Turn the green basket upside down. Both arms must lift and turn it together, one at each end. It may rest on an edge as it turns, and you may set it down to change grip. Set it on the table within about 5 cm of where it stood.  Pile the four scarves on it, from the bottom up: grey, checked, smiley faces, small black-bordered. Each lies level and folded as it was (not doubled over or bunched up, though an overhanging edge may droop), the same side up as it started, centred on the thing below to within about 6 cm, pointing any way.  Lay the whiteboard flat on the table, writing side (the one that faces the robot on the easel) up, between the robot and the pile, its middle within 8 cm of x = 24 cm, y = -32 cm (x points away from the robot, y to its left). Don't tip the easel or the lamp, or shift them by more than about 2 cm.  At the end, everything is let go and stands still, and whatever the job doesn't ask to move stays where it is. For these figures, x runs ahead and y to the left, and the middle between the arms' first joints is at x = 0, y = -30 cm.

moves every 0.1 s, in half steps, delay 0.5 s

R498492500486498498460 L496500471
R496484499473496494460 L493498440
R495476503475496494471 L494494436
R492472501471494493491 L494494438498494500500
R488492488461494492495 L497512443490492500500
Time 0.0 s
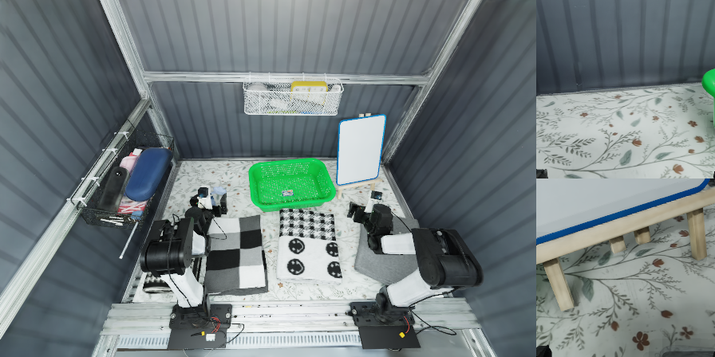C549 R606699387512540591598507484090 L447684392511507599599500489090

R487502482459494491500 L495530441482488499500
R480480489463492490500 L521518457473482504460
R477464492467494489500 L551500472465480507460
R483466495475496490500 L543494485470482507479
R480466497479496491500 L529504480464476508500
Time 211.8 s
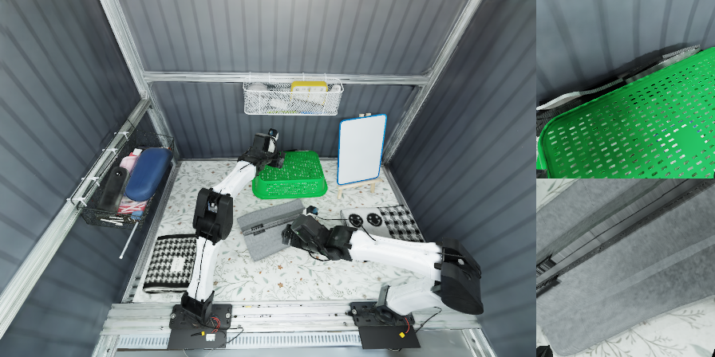C549 R527690345468579552590542493089 L510670436535553577591500459090

R489514508482544525500
R487512508482546525500
R487512508482546525500
R487514506482546525500
R489514506482546525500
R489516506480546523500
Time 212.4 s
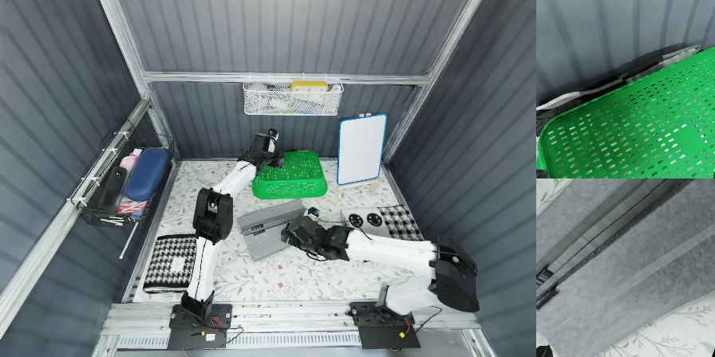C549 R526691345469580552586547480089 L510670436535553577591500459090

R489516506480546523500
R489516506480546523500
R493520503480546521500
R491524507483536518500
R486528510487528516500
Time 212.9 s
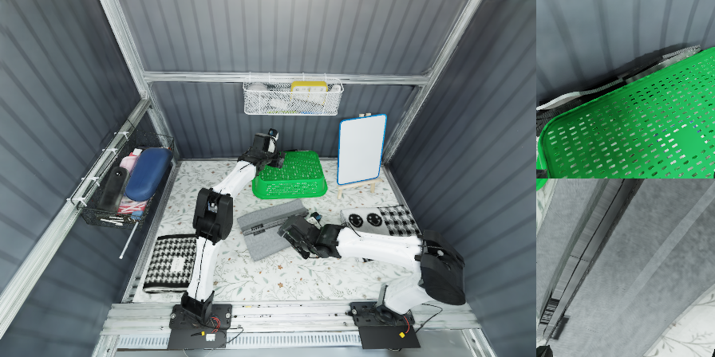C549 R523694347472581552569554452089 L510670436535553577591500459090

R488542510492516511500
R490552513497510508500
R496556512498504502500
R507562509
R510556512495502495494
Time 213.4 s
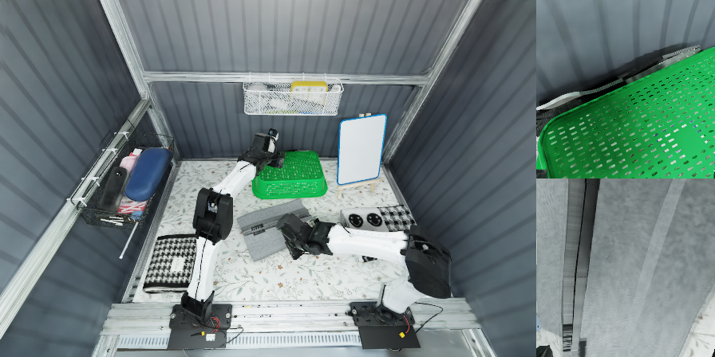C549 R520697349474582550546556432089 L510670436535553577591500459090

R508548515495500495494
R507540517495500495490
R507532517495500495493
R511534508495498493487
R519544497491498491490
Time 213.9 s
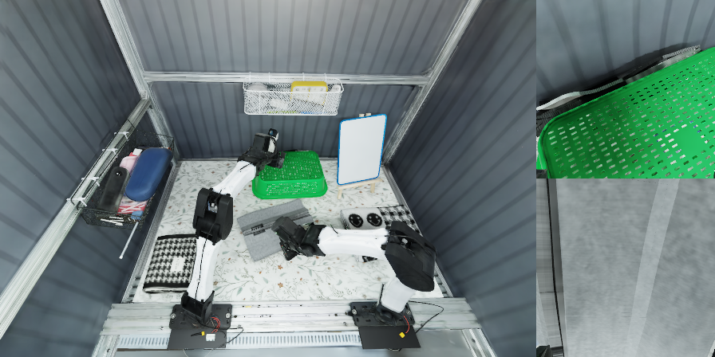C549 R515706351473582551541558429087 L510670436535553577591500459090

R524546492492496489482
R528550488488496486482
R531552485486496484482
R535556481485496481482
R538558480485496481482
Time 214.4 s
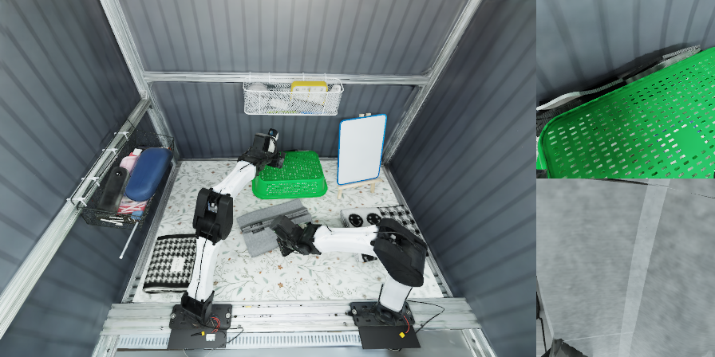C549 R513707355471580553537561430070 L510670436535553577591500459090

R540558478483496481482
R540558478483498481482
R540556478485498481482
R540556476485498479485
R540556476485498479488
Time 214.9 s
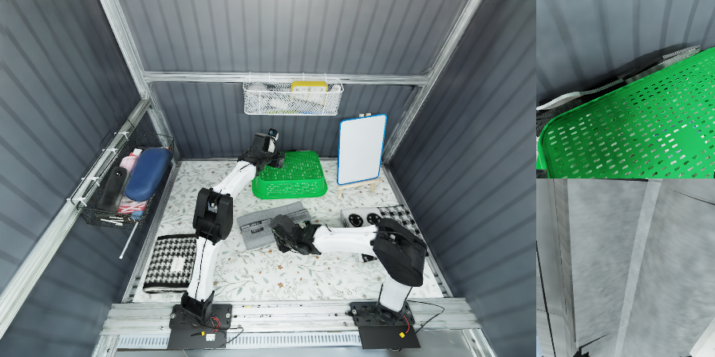C549 R512706356469577555536563431040 L510670436535553577591500459090

R540554476485498479491
R538548476485498481492
R532538477488498484495
R527528480490498484495
R527528480490498484492
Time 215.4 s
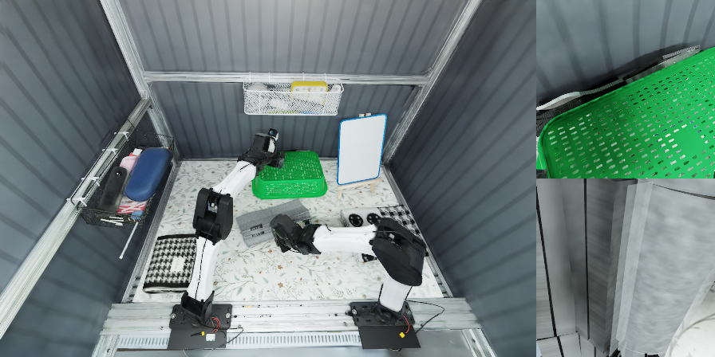C549 R511706357468577555536563431011 L510670436535553577591500459090

R525526480490498486492
R525526480490498486492
R525526482490498486492
R527526482492498485492
R527526482492498485492
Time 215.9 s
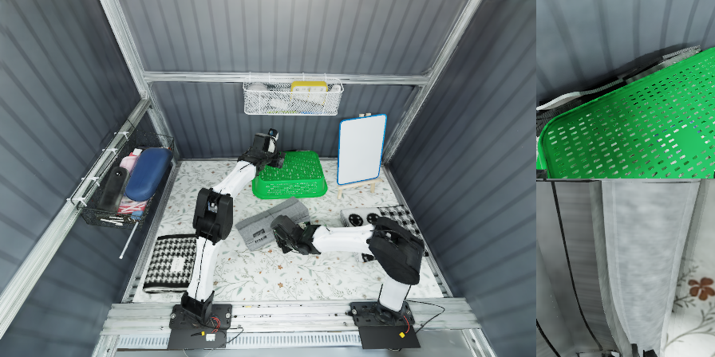C549 R513709356470579553537561430009 L510670436535553577591500459090

R527524482492498485492
R527524482490498484492
R529518482492498485492
R529512482492500485492
R531496483494500485492
R533484483498500486492
R535462485502502488492
R534440491509502493492
R531412499518504499492
R525386510527508506492
R517356523538510514492
R511334532549512522492
R494348538547510526492
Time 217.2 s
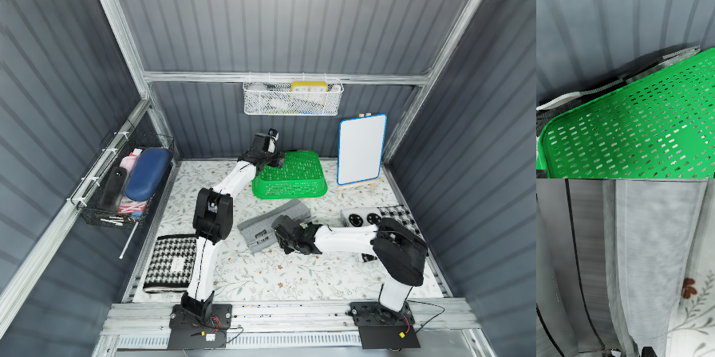C549 R517708354473582551539557428009 L510670436535553577591500459090

R489334541550512532492
R477354541545510534492
R482332540551512538492
R478348539547510536492
R472360538543508535492
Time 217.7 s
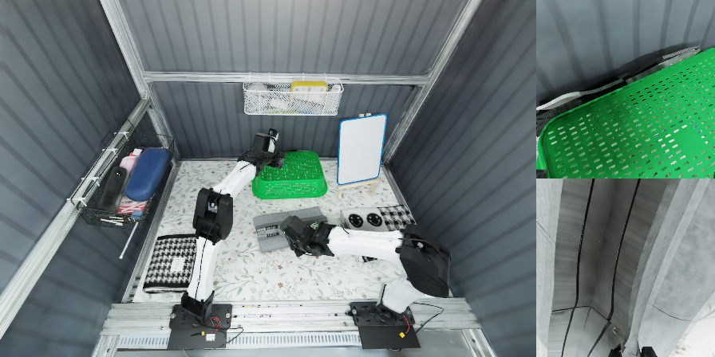C549 R526701350480582553543556429009 L510670436535553577591500459090

R478342537546510540492
R476352537542510539492
R476358535541508537492
R484342536546510540492
R478350535544510539492
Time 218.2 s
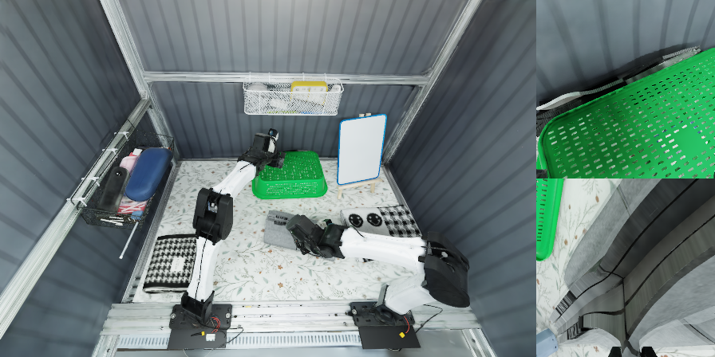C549 R530692351480577560541562433009 L510670436535553577591500459090

R476352535542510541492
R468362535538510540492
R474346534542510543492
R472346534544510543492
R470348534543510545492
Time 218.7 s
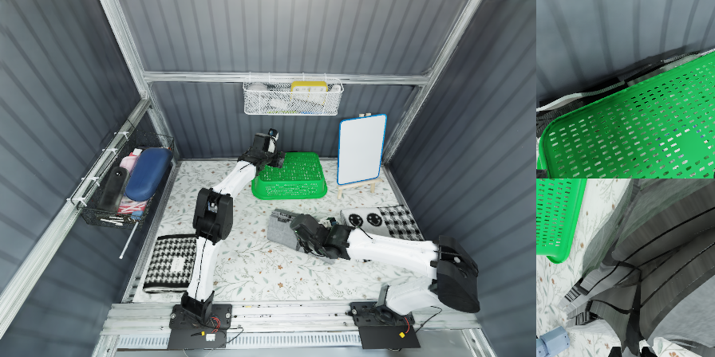C549 R532687351479574564540566436009 L510670436535553577591500459090

R466356535541508545492
R464364535538508542492
R473342532543510545492
R473342532543510545492
R473350532541508545492
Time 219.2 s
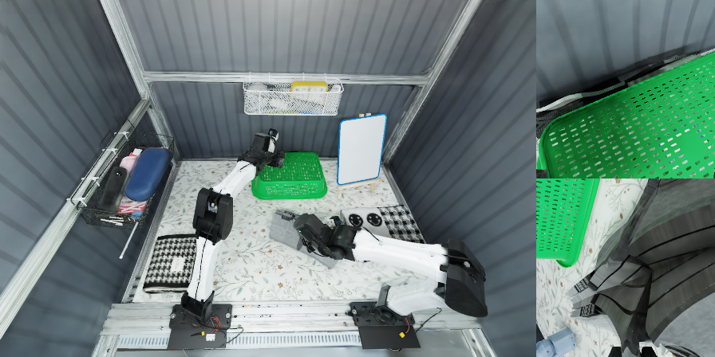C549 R534684351480572567539568438009 L510670436535553577591500459090

R477356533540508543492
R481354531540510543492
R479358531538510542492
R479358531537510544492
R477362529536508542492
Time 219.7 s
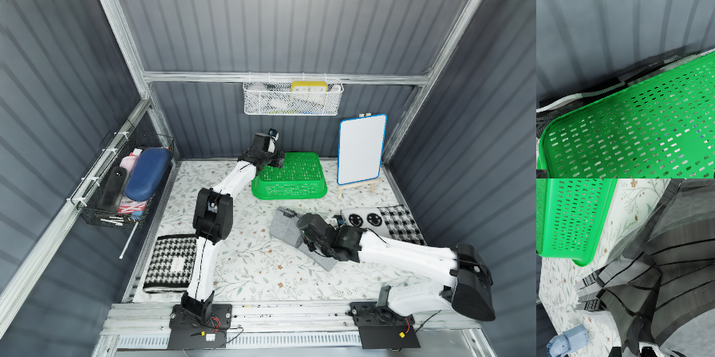C549 R534679351478568570537572441009 L510670436535553577591500459090

R475368528534506542492
R473370528534506542492
R473374528532506542492
R473376528532508542492
R473376528532508542492
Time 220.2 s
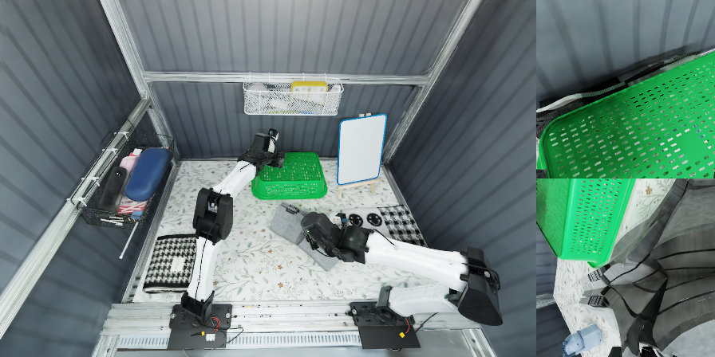C549 R536675351478565573534575444009 L510670436535553577591500459090

R473376528532508540492
R472384526530506539492
R472408524525504534492
R475442518516502525492
R476468512511500518492
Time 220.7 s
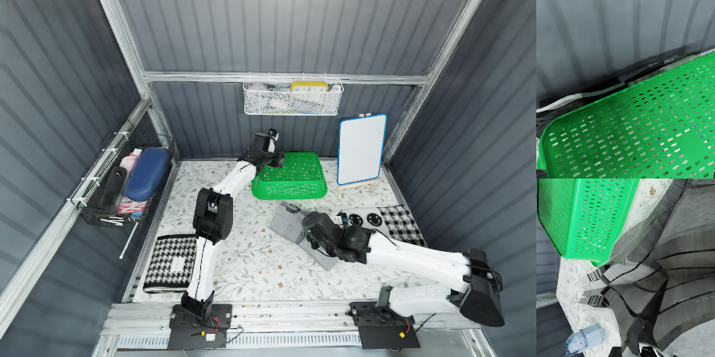C549 R536674351477564574534576445009 L510670436535553577591500459090

R478480509506500513492
R481484507504498511492
R487490506503498509492
R489496504
R491500503
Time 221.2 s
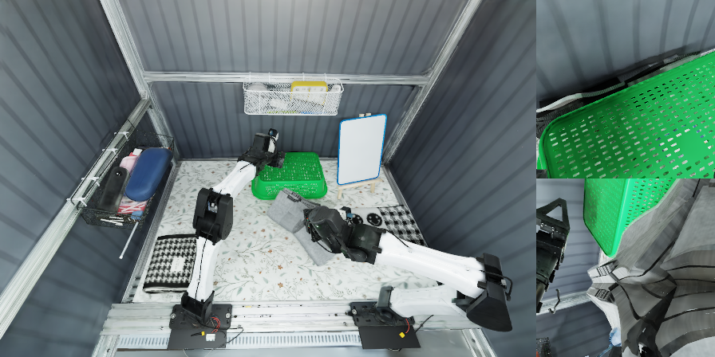C549 R535661354473552581523585453009 L510670436535553577591500459090

R496504501
R498506500
R500506498
R500506498
R502506498
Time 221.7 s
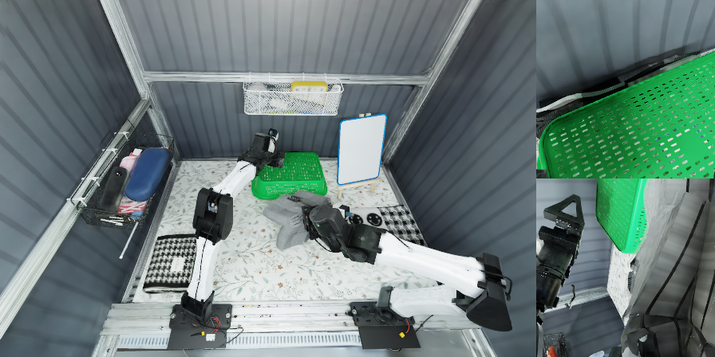C549 R533658355470548583518588456009 L510670436535553577591500459090

R502506498
R502504498
R502504498
R504504501
R504504501
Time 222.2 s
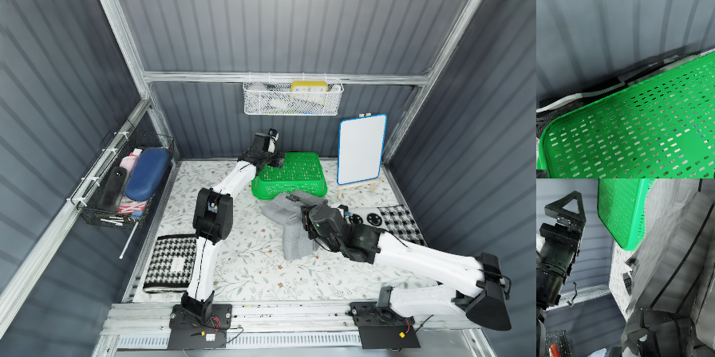C549 R532658355469548582518588456009 L510670436535553577591500459090

R502504498
R500504498
R502504498
R504504501
R502504500
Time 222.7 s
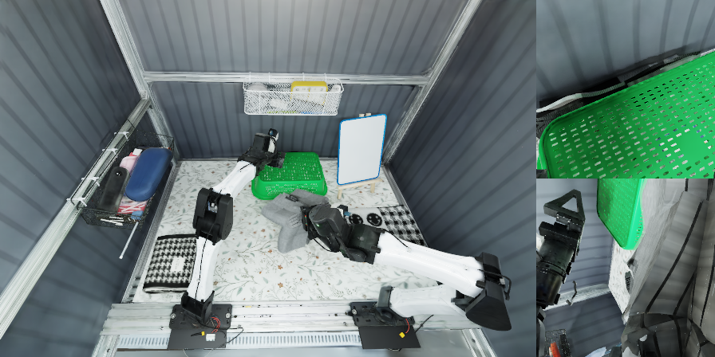C549 R532658355469548582518588456009 L510670436535553577591500459090

R502504498
hold
hold
hold
hold
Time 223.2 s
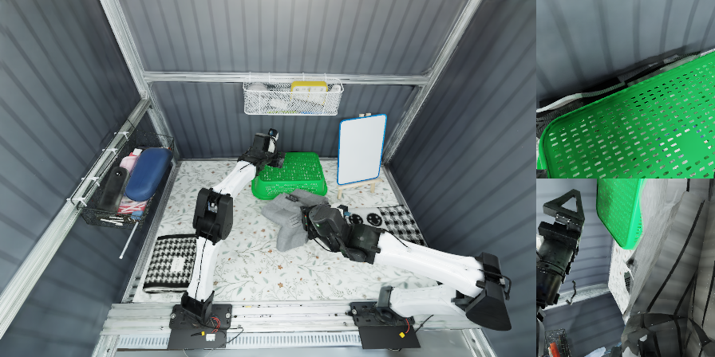C549 R532658355469548582518588456009 L510670436535553577591500459090

hold
hold
hold
hold
hold
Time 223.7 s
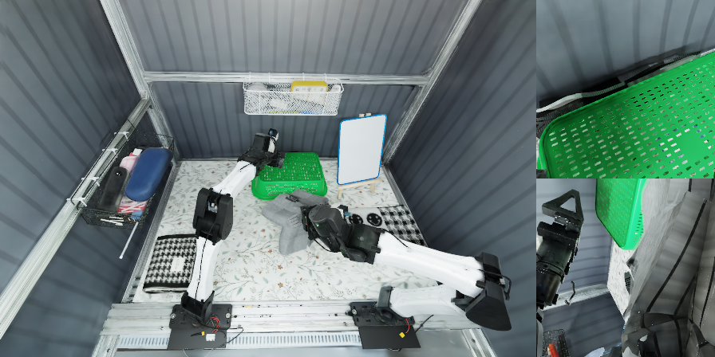C549 R532658355469548582518588455009 L510670436535553577591500459090

hold
hold
R501494504504502501492
R501490506506502503492
R506482513513504506492
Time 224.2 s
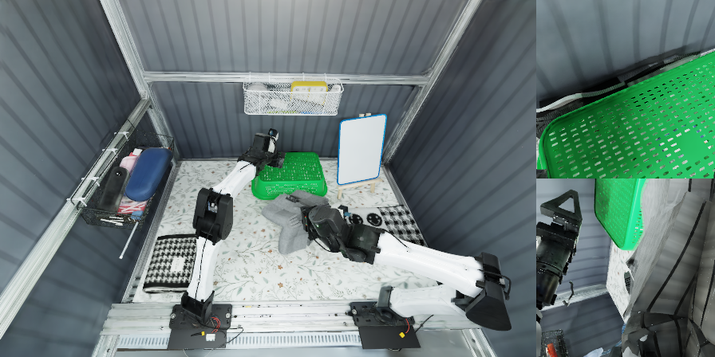C549 R532659355469549582519587455009 L510670436535553577591500459090

R509472520519504509492
R516458527530506513492
R525442534538510518492
R536430542547512522492
R541424545555514525492
R549426546557514525492
R550430542555514525492
R533430532545510521492
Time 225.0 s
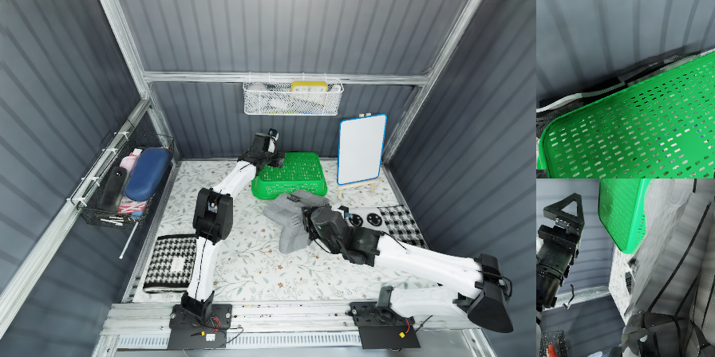C549 R534660356469544584518590460009 L510670436535553577591500459090

R526430524541506521492
R523432522539504520492
R521444520536504518492
R518454517530502515492
R508460513526498512492
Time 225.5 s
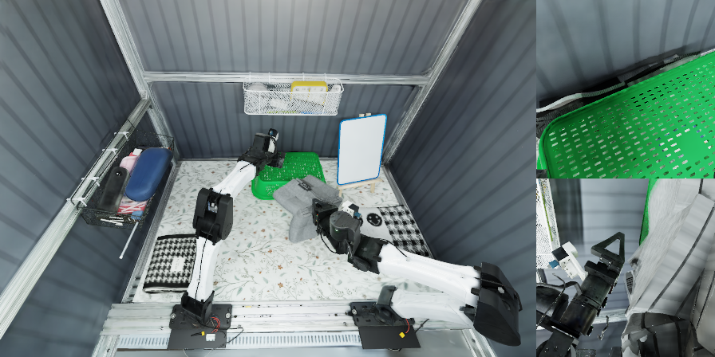C549 R545658365476519595509598483009 L510670436535553577591500459090

R506466511524498512492
R501470508519496509492
R495476505515494506492
R493480505511494506492
R493488505510494504492
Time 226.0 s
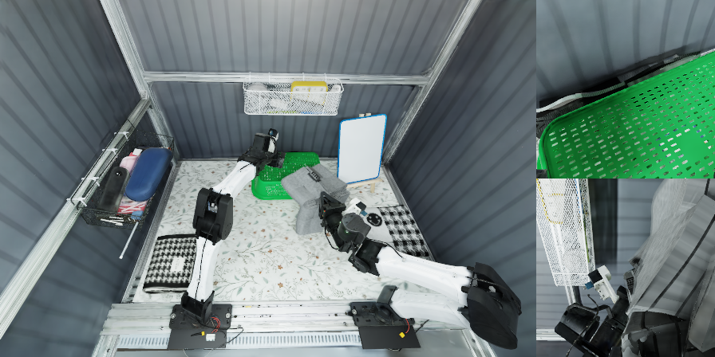C549 R551653369482503598503600498009 L510670436535553577591500459090

R493492505508494503492
R491492505508494503492
R489486502508492503492
R488482500509492506492
R488482500507492505492
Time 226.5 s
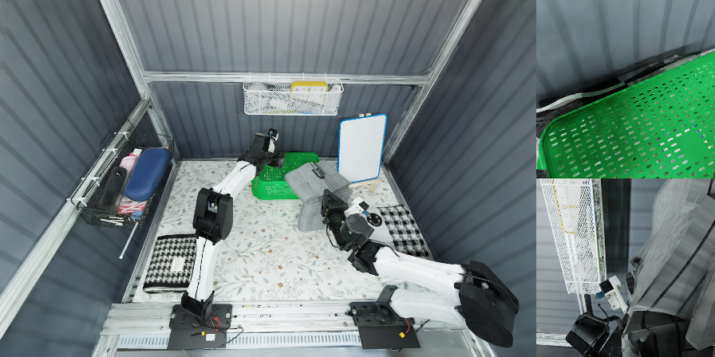C549 R553653370484498599502600502009 L510670436535553577591500459090

R488482500507492505492
R488482500507492505492
R488484500508494503492
R492486501506496503492
R494492501
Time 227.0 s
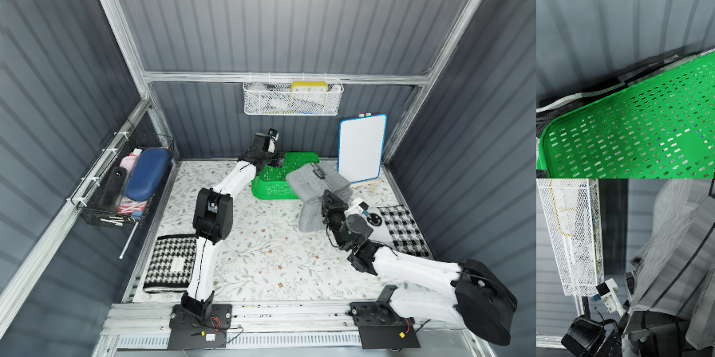C549 R554654371485498599502600502009 L510670436535553577591500459090

R498494500
R498496500
hold
hold
hold
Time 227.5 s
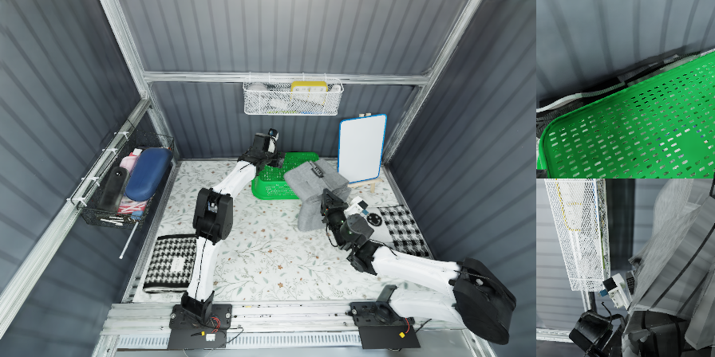C549 R552652371482495598501600505009 L510670436535553577591500459090

hold
R498500500500498500492
R496500499498494500492
R493502495498488500492
R491506493498482498492
R492508487496476497492
R491512480494470497492
R490520472492462497492
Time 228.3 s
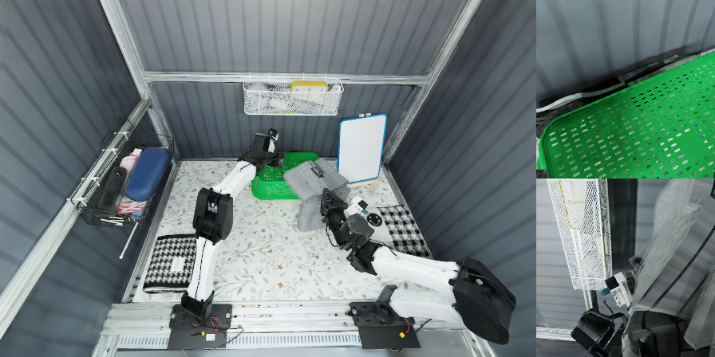C549 R552652371481494598500600506009 L510670436535553577591500459090

R487526468492454497492
R488530462490450498492
R487528457490446498492
R487524453492442501492
R487520453492442501492
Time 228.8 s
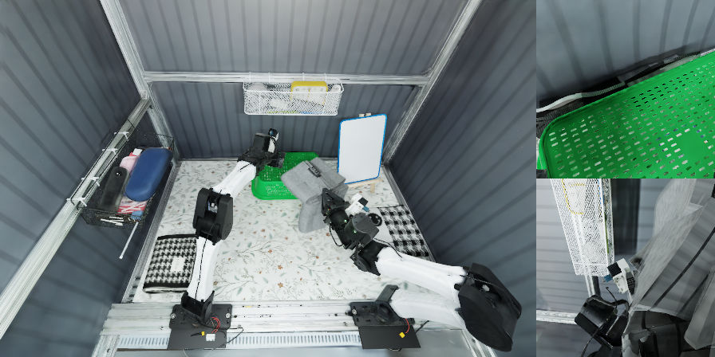C549 R551651370471494596501600507009 L510670436535553577591500459090

R487522451492440501492
R486522449492440501492
R488522446492440501492
R489518444494442499492
R493516444494442499492
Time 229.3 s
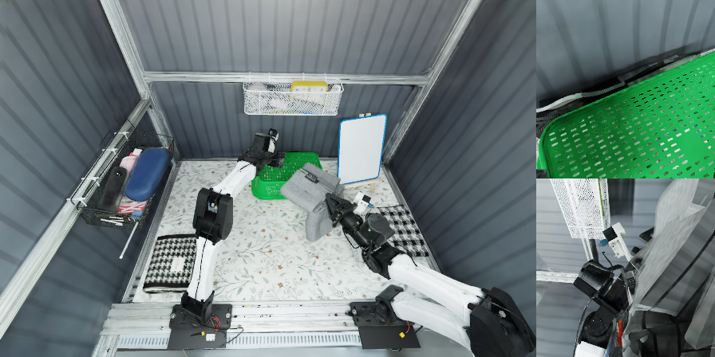C549 R553653365448496585501600505009 L510670436535553577591500459090

R494518446494444499492
R497522453494446499492
R497518457494452501492
R495508465496462501492
R497502469498468502492
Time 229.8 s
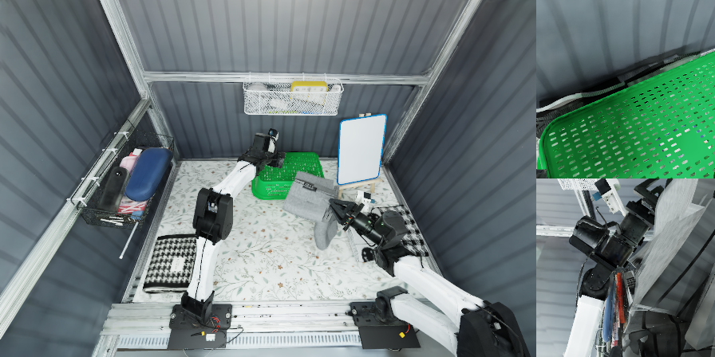C549 R556655360424498565500600504009 L510670436535553577591500459090

R500502474498470502492
R503500484498478502492
R504498488496482501492
R504494490498484502492
R505494497496488501492
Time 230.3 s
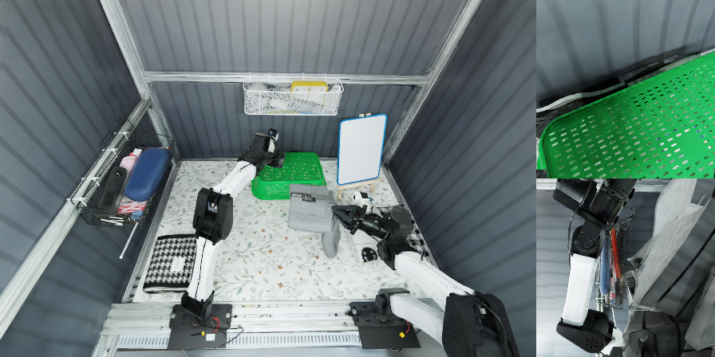C549 R557659355410500545500600501009 L510670436535553577591500459090

R506498501494492501492
R504498503494496501492
hold
hold
hold
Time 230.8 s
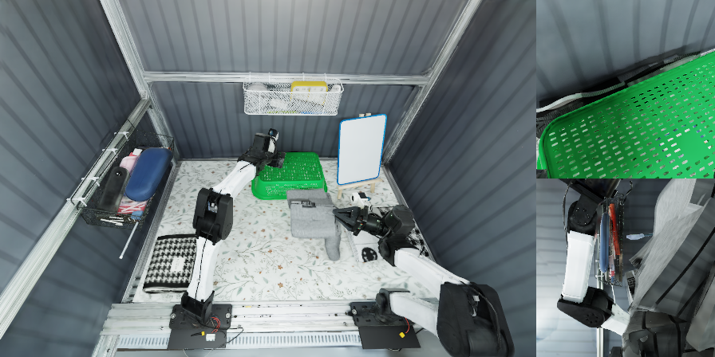C549 R558660353406500535500600501009 L510670436535553577591500459090

hold
hold
R502502502494500501492
R500504500494500501492
R500506500494500501492
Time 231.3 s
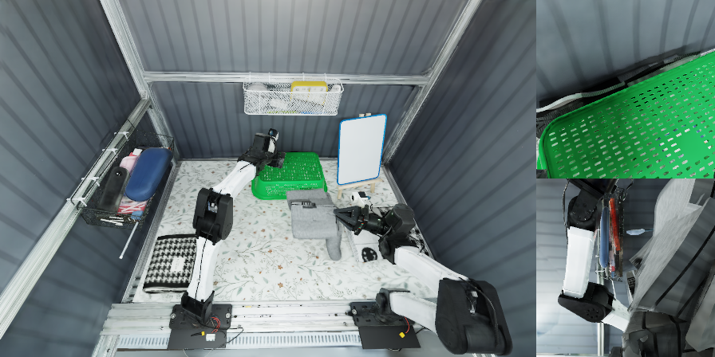C549 R558660353406500533500600501009 L510670436535553577591500459090

R500504500
hold
hold
hold
hold
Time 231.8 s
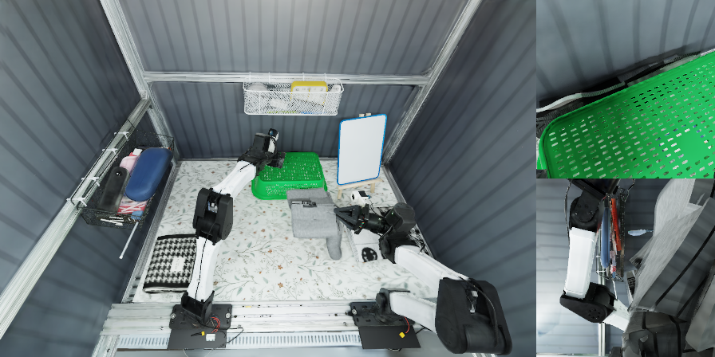C549 R559659353406500533500600500009 L510670436535553577591500459090

hold
R500506500504500499492
R498512502507502497492
R496528501509502497492
R494542501511502496492
R494558501509502495492
R492564499507504495492
R484558497507504493492
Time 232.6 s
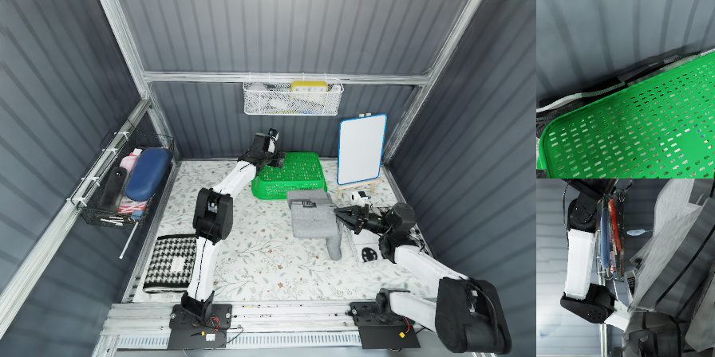C549 R559660353406500533499600498009 L510670436535553577591500459090

R476554498507504491492
R468550499506504489492
R464550500504504488492
R458546499502504488492
R456544499500506486492
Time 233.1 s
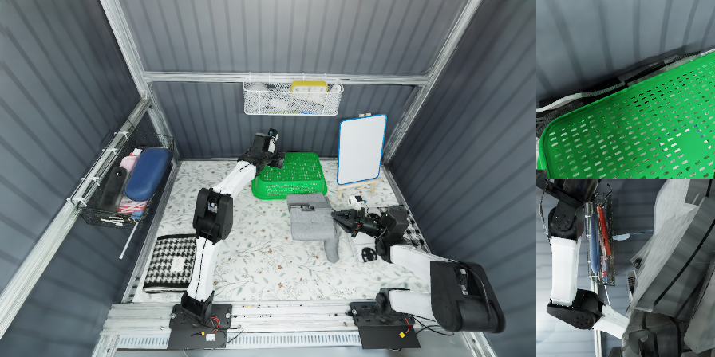C549 R558670355406503534501600495009 L510670436535553577591500459090

R455546501496508485492
R457548503495508483492
R459554506491508480492
R459556506492506476492
R461554506492506474492
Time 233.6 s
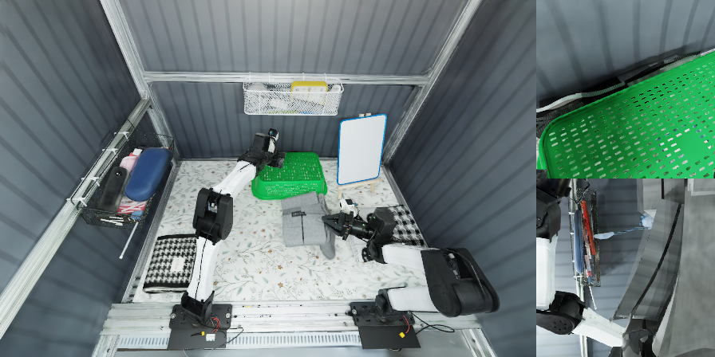C549 R551676355406507533506600496009 L510670436535553577591500459090

R461554504492504474492
R464558500491504470492
R466562499491502468492
R470564497490502462492
R472568496488500460492
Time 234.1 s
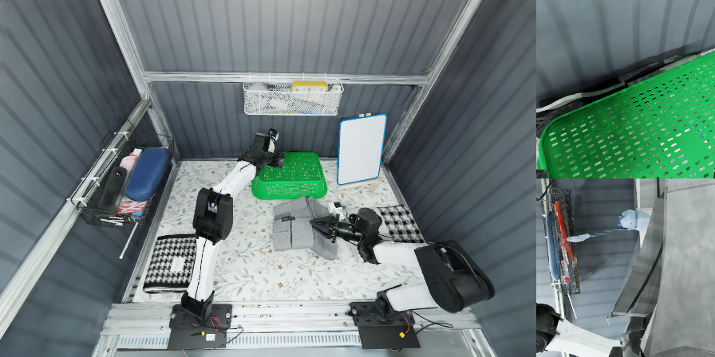C549 R541684355408518534516598491009 L510670436535553577591500459090

R477570492487500455492
R483570489485500455492
R494564487486500459492
R498560486486500459492
R498556486486498461492
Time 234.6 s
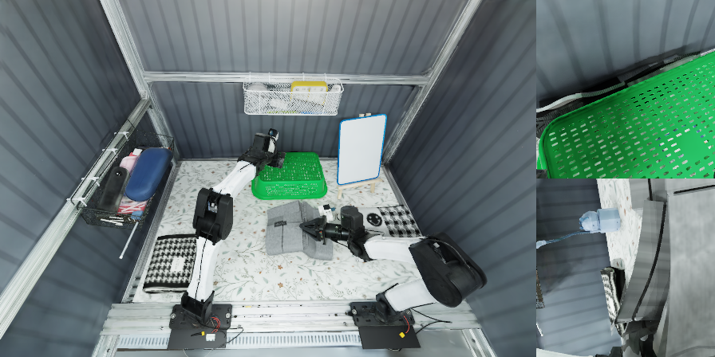C549 R533692356413537532533593484009 L510670436535553577591500459090

R496552485488496464492
R501544482491496470492
R501538482494496477492
R497530483495494481492
R494530485495494483492
